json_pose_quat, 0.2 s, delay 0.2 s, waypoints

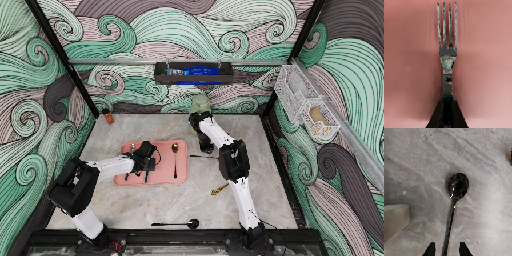R 411 -160 72, 0 -27 -96, -100 -5 1, 33. L 350 164 23, 46 1 -89, 0 -100 -1, 11. Camera -116 -58 877, 65 -1 -76, -1 -100 1
{"right": {"position": [0.411, -0.160, 0.072], "rotation": [0.098, 0.720, -0.681, 0.094], "gripper": 0.033}, "left": {"position": [0.350, 0.164, 0.023], "rotation": [0.006, -0.971, 0.002, -0.237], "gripper": 0.011}}

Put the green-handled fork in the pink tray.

{"right": {"position": [0.410, -0.160, 0.072], "rotation": [0.097, 0.724, -0.677, 0.094]}, "left": {"position": [0.363, 0.168, 0.023], "rotation": [0.010, -0.962, -0.020, -0.271], "gripper": 0.000}}
